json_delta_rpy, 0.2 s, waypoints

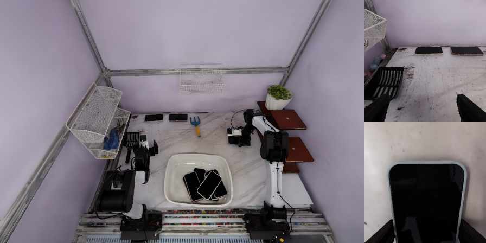R 476 -291 14, 3 16 -99, 98 -17 0, 75. L 392 315 133, 96 11 -24, 9 -99 -6, 89. Camera -130 83 911, 66 2 -75, 0 -100 -2

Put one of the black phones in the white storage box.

{"right": {"position": {"x": -9.0, "y": 4.0, "z": 11.1}, "rotation": {"roll": 0.1, "pitch": 1.0, "yaw": 2.2}, "grip": 0.37}, "left": {"position": {"x": 0.1, "y": 0.0, "z": 0.2}}}
